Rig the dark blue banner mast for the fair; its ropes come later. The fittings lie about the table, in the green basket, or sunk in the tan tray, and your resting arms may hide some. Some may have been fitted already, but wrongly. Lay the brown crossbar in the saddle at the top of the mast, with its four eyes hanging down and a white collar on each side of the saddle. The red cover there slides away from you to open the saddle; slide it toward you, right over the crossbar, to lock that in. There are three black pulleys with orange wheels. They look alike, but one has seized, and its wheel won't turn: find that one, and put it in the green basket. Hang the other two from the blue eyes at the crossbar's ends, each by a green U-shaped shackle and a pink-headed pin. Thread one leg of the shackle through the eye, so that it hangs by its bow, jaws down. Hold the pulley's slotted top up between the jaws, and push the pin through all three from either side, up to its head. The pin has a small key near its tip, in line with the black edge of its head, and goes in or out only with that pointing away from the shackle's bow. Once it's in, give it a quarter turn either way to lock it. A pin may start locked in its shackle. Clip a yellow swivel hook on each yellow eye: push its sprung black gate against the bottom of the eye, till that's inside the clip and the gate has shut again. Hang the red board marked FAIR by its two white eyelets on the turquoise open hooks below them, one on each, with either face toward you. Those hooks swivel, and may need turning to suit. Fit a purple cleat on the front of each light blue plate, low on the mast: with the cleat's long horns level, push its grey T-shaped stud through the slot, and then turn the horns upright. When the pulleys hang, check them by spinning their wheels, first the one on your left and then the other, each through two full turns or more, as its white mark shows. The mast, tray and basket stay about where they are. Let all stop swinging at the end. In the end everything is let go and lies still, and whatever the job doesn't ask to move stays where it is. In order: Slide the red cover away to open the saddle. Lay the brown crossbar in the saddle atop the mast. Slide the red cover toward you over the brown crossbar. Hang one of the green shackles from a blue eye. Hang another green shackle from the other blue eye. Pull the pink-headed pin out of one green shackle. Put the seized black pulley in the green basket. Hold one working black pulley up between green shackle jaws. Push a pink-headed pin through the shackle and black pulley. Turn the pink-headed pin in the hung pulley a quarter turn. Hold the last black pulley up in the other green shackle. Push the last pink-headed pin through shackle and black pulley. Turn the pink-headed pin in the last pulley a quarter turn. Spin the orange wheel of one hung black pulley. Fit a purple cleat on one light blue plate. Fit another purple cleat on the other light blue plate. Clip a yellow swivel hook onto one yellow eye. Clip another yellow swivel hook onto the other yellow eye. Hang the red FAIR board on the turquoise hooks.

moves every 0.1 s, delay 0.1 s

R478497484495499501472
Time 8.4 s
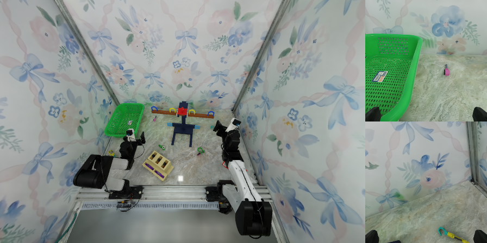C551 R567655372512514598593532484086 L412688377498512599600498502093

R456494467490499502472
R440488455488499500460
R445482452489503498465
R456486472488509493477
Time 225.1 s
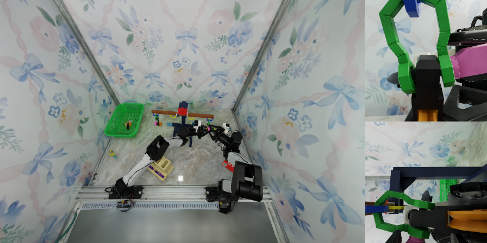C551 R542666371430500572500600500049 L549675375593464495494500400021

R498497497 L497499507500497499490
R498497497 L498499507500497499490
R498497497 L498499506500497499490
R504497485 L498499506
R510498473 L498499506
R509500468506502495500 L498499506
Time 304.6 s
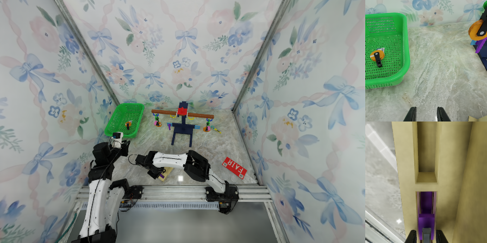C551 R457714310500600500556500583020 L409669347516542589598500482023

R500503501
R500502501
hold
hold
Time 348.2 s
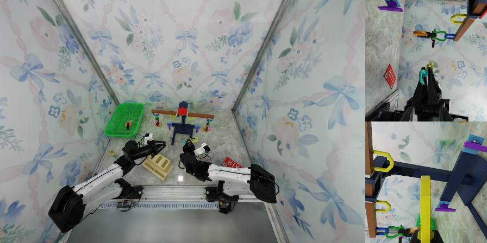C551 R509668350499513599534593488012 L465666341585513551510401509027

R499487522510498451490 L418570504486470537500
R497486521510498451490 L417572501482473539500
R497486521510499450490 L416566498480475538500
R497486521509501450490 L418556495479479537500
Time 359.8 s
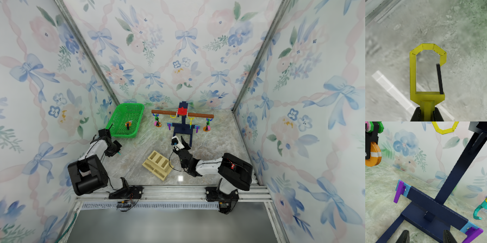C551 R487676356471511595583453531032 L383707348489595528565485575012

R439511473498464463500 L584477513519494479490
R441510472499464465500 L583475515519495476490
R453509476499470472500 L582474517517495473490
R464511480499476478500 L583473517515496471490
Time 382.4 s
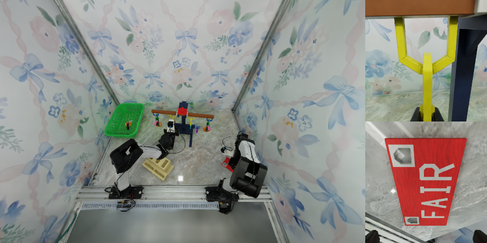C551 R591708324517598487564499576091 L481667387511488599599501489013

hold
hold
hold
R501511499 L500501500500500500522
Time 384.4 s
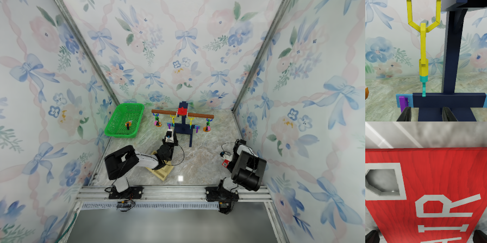C551 R593723322517598487565499576091 L480672370511495599599500489033

L498500497
L499502499
L500503500
hold
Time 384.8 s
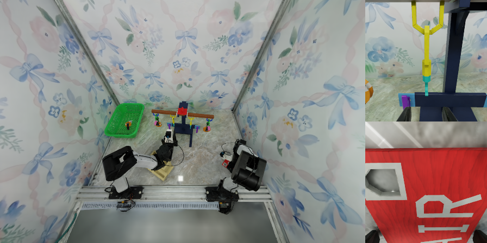C551 R593723322517598487565499576091 L479672369511495599599500489033

hold
hold
R501500500500500500482
R501500500500500500482
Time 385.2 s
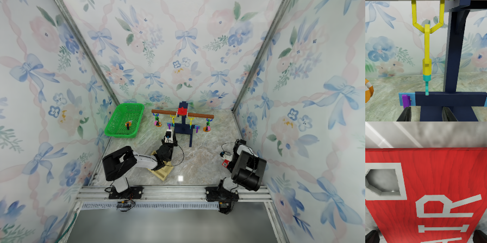C551 R593723322517598487565499576084 L479672369511495599599500489033

R500500500500500500490
R500500500500500500494
R500500500500500500494
R500500500500500500494
R500500501500499500504
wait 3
R500487500 L473499493496500507500
R500473500 L447499485493500513500
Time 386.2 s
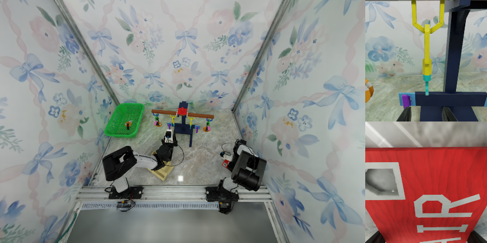C551 R593723322516598486565500576080 L476673367512498599599504489033

R492464503503503496500 L425496478489501515500
R485459508506507490500 L419492479487501514500
R471465510512514484500 L424501478482503513500
R461472510516520479500 L428516476477505514500
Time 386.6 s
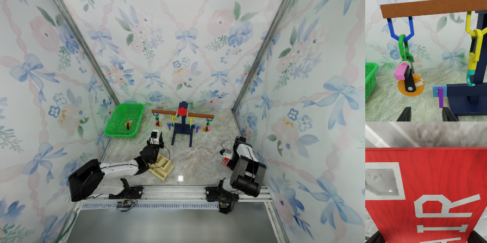C551 R587713326525597494565488575080 L447662360509504600599508491033

R460476510522526479500 L429528475472506512500
R462480507527530480500 L429537472468507509500
R467480508533533484500 L434540471466509504500
R469479510538533486500 L440532469468511497500
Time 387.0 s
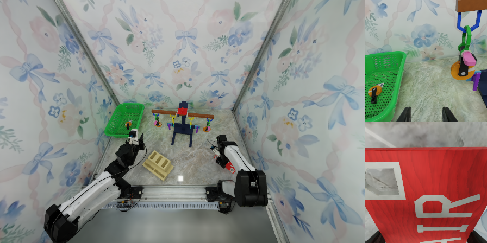C551 R570707330541591510571462559080 L417664354502523597599510496033

R471478512542532492500 L463524472474513493500
R472478514544530496500 L487519475480517491500
R474478515546528501500 L514512483488520493500
R473477516547526505500 L519503490494516495500
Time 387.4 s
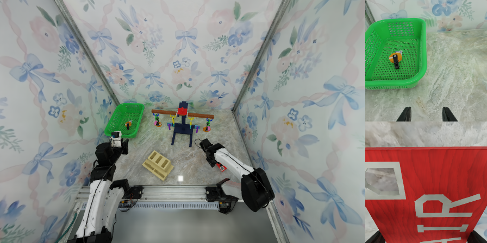C551 R559704333548583529577444532080 L405670348506541591600502493033

R473477518547524510500 L517497495498512498500
R472477519547522514500 L510493497501507499500
R472477521546519519500 L506490499502504500500
R470477521545517522500 L503489500502503501500
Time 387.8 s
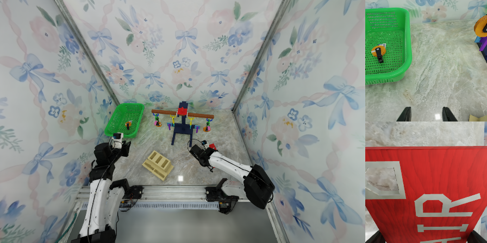C551 R549699336546572551585447498080 L409672347515544589599499484033

R470477521544515526500 L502490500
R468475521543513529500 L500494500
R468475521540511532500
R467474522539510535500
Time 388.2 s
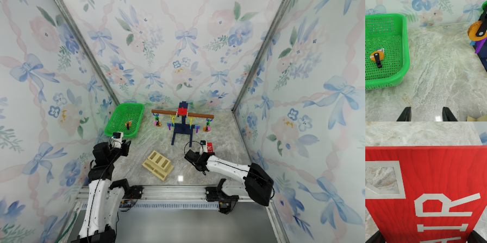C551 R538697340535560572594475475080 L410669347517542589598500481033

R465473523536510539500
R463473524533510542500
R462473525530510544500
R462474525528509545500
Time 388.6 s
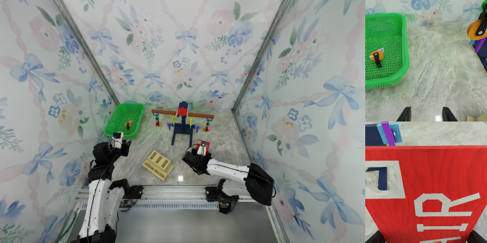C551 R528694346521551583593515467080 L410669347517542589598500481033

R461475524526508546500
R461476524525508546500
R460475523524507547500
R459473522524506549500
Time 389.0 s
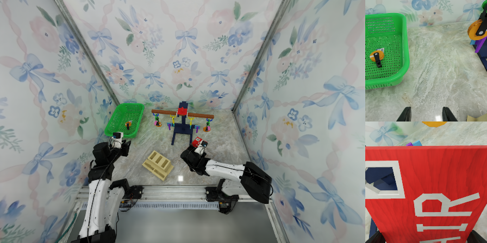C551 R518693352510541591579552468080 L410669347517542589598500481033

R459472521524505550500
R459470521523504551500
R459469521523503552500
R459466520523502553500
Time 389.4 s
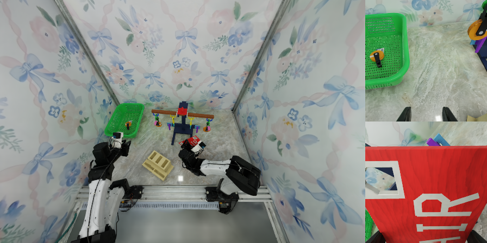C551 R509692358502529596557578475080 L410669347517542589598500481033

R461466518522500553500
R462464516522499553500
R468461513520498546500
R473459510517498540500
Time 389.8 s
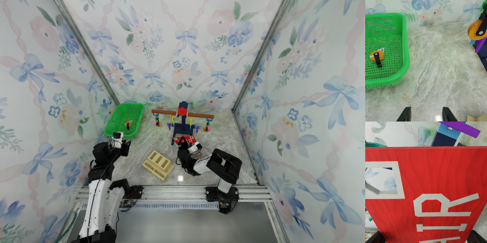C551 R499693363495515599525596487080 L410669347517542589598500481033

R483461505514499530500
R489467502510499522500
R492475500507499515500
R493480499505499512500
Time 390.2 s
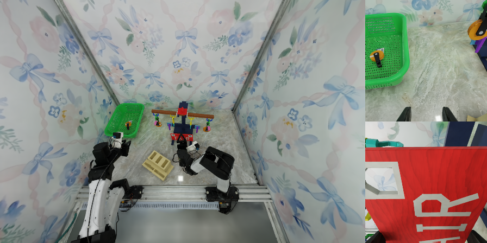C551 R496687365493506600508600495080 L410669347517542589598500481033

R495482506505499510500
R497482514505499510500
R498485520504499508500
R501489523503500506500
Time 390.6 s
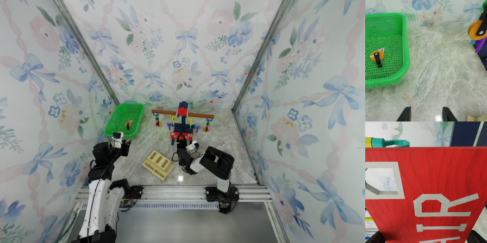C551 R496685368492503600503600497080 L410669347517542589598501482033

R500492519503499505500
R499493515502499504500
R498494509502498503500
R497492506502499504500
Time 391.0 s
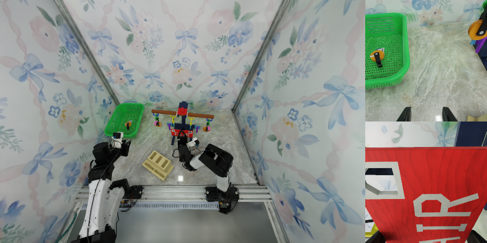C551 R496685372493503600502600497080 L410669347516542589598501482033

R498493504502499503500
R498493503502500503500
R499494503502500503500
R499494503502500503500
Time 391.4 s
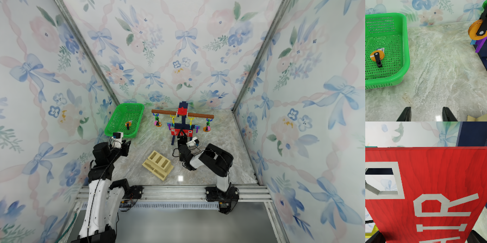C551 R496684373492503600502600498080 L410669347516542589598501482033

R500494502502500503500
R500494501501500503500
R500495501
R500496500
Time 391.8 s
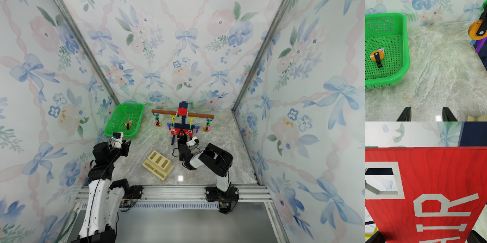C551 R496684373492502600500600498080 L410669347516542589598501482033

R500497500
R501498500
R501498500
R501498500
R500498499
R500498499
R500498499
hold
R500498499
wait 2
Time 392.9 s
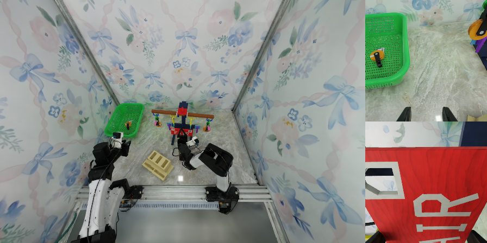C551 R496683373492501600499600499080 L410669347516543589598501482033

hold
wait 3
R501502504
R501502508
R501502511500500499500
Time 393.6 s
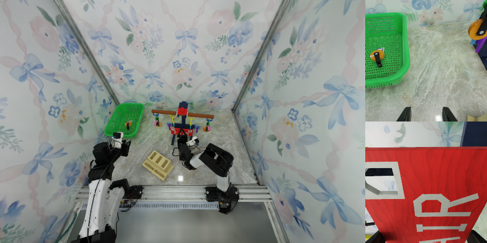C551 R496683374492501600499600499080 L410669347516543589598501482033

R501502515
R500504516
R499508516
R499513515498499497500
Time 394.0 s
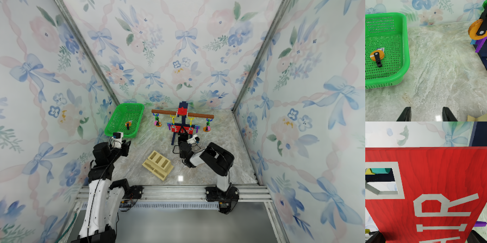C551 R497680377493499600497600501080 L410669347516543589598501482033

R498517514498498496500
R498517510498499496500
R498517509498499497500
R498516508499499497500
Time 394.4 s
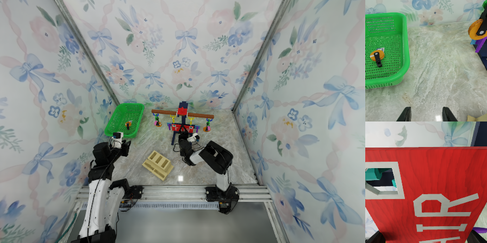C551 R497682380492500600498600500080 L410669347516543589598501482033

R498514508
R499515507
R499514506
R499512505
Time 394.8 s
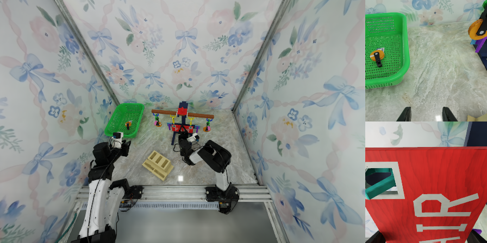C551 R497685381492502600499600498080 L410669347516543589598501482033

R499509505
R499506504
R499505504
R500506503
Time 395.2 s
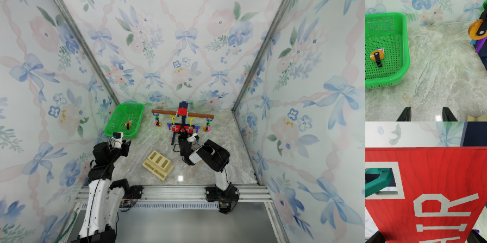C551 R497686382491501600499600499080 L410669347516543589598501482033

R500506503
R500506503
R500503502
hold
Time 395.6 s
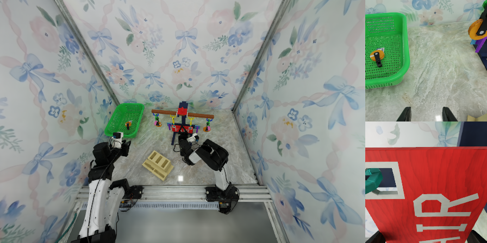C551 R497687383492501600500600499080 L410669347516543589598501482033

hold
hold
hold
hold
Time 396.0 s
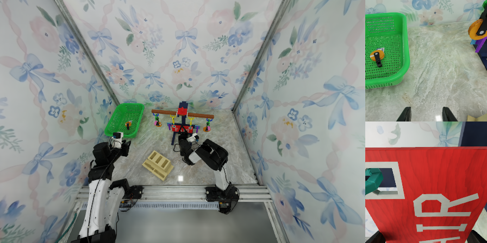C551 R497687383492501600500600499080 L410669347516543589598501482033

R500501500499500500514
R500501500499500500513
R500501500499500500509
hold
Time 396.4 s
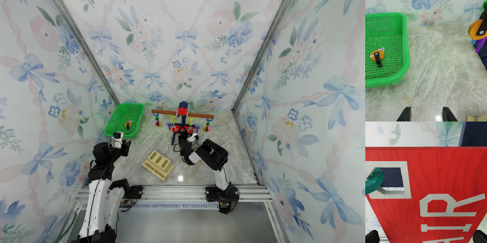C551 R497687383492501600500600499091 L410669347516543589598501482033

hold
hold
hold
hold
R500500490
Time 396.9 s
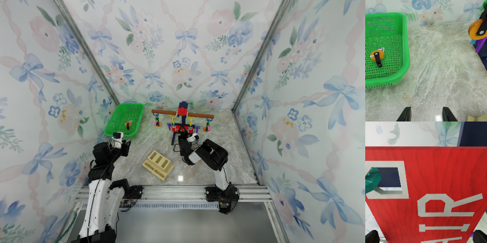C551 R497688383492502600501600498091 L410669347516543589598501482033

R500499481
R502499466
R505497455
R513490453502501497500
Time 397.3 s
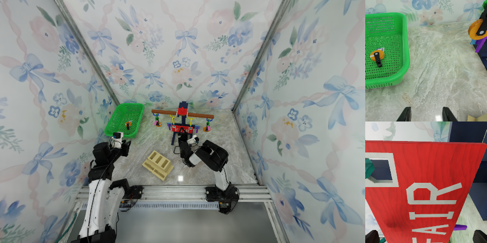C551 R496690373489505599504600495091 L410669347516543589598501482033

R522485457503502492500
R536481468502503479500
R545480476501502467500
R550482481498500457500
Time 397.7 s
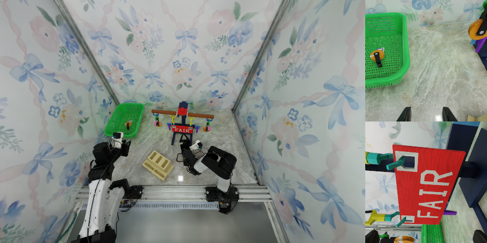C551 R504685364488504599516599497091 L410669347516543589598501482033

R551489482495498450500
R552497483491495445500
R550506481488492441500
R551513479485489439500
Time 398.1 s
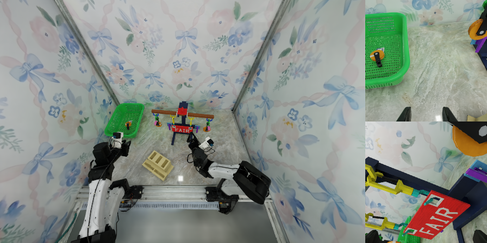C551 R524671359493508599557582498091 L410669347516543589598501482033

R551519477482487437500
R553522476480484437500
R553520475479480438500
R551512474480476444500
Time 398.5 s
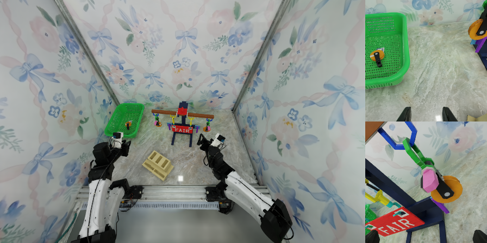C551 R544669354496521598588547494091 L410669347516543589598501482033

R546509472481472449500
R526512475483471460500
R507513479487471472500
R485511486492473484500
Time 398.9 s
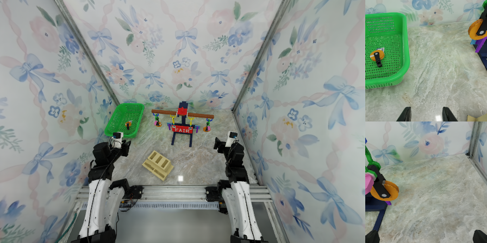C551 R564668348500538592600507498091 L410669347516543589598501482033

R481506492496479491500
R484500497499486495500
R489497499501492497500
R493494500502495498500
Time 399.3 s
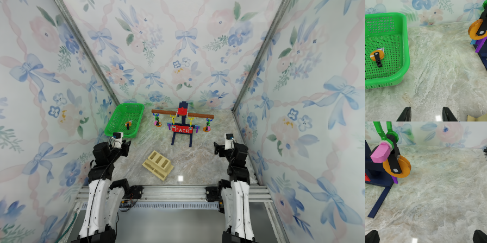C551 R561671346488544589599501513091 L410669347516543589598501482033

R495494501502497499500
R496494501502497499500
R498495501
R499498501
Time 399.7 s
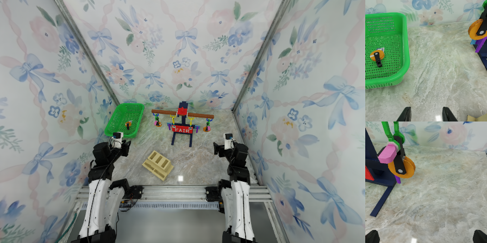C551 R560669346486543589599499516091 L410669347516543589598501482033

hold
hold
hold
hold
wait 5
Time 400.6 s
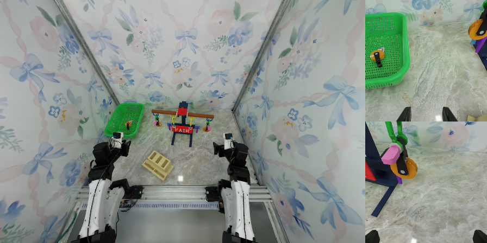C551 R559669346485542589599499516091 L410669347516543589598501482033

hold
hold
hold
hold
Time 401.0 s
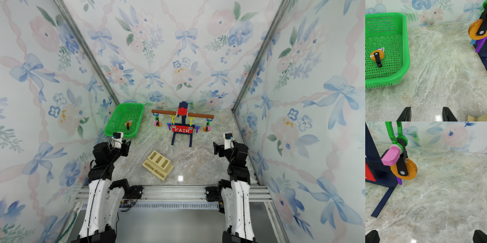C551 R559669346486542590599499516091 L410669347516543589598501482033

hold
hold
hold
hold
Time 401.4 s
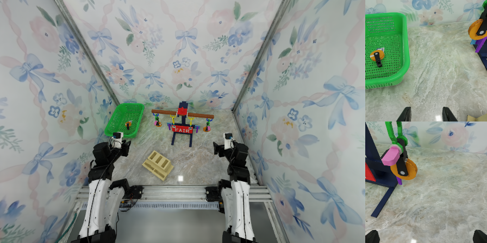C551 R559669346486542590599499516091 L410669347516543589598501482033

hold
hold
hold
hold
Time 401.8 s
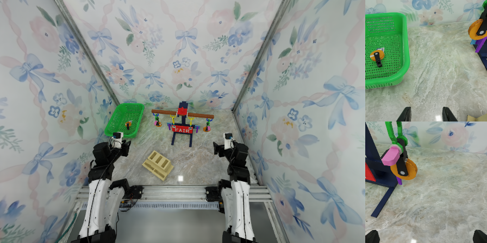C551 R559669346486542590599499516091 L410669347516543589598501482033

hold
